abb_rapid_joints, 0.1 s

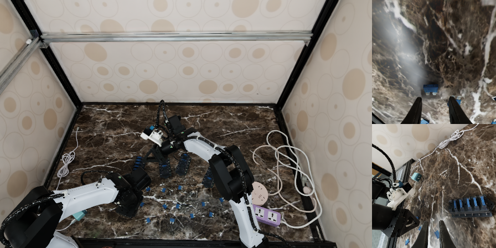R joints 33 125 95 -27 -58 -14, 347 86 136, -22 87 -44, 82 -8 -57, 15. L joints -43 92 46 -43 0 -112, 182 135 23, 2 -2 -100, 94 -35 3, 34. Camera -100 -74 929, 62 -1 -79, -2 -100 -1
T_ROB_R: MoveAbsJ [32.9,125.3,94.9,-26.9,-58.2,-13.7], vmax, fine, tool0;
T_ROB_R: g_MoveTo 14.8;
T_ROB_L: MoveAbsJ [-43.0,91.7,46.4,-43.3,-0.1,-112.3], vmax, fine, tool0;
T_ROB_L: g_MoveTo 34.2;

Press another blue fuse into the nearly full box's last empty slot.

T_ROB_R: g_MoveTo 16.0;
T_ROB_L: MoveAbsJ [-42.7,93.9,45.7,-43.3,0.4,-112.6], vmax, fine, tool0;
T_ROB_L: g_MoveTo 33.7;
